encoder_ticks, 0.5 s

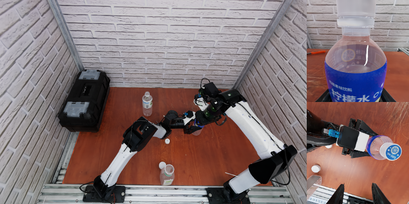R joints 27 91 99 -85 2 6, 290 -169 238, 21 8 -97, 35 -94 0, 45. L joints -43 142 85 55 43 1, 359 -198 102, 6 -100 -2, -100 -6 2, 60. Camera -128 84 897, 63 -1 -78, 1 -100 2
2353,3081,3177,1082,2069,2111,45,1563,3659,3010,2676,2539,2056,60

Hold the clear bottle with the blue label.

2355,3075,3177,1061,2057,2092,46,1562,3667,3014,2683,2526,2055,49
